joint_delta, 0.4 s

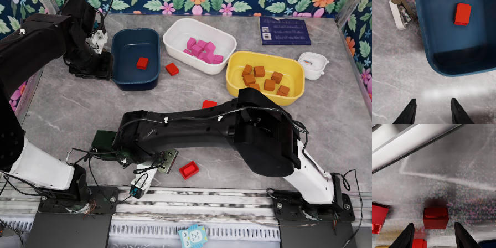R joints 81 131 104 -68 20 -72, 122 95 32, 30 -15 -94, 44 90 -1, 53. L joints -5 84 63 -48 0 -1, 329 275 128, 34 -3 -94, -9 -100 0, 46. Camera -133 20 693, 48 2 -88, 3 -100 0

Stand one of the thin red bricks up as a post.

R497507488522502501501 L500500500500500500501
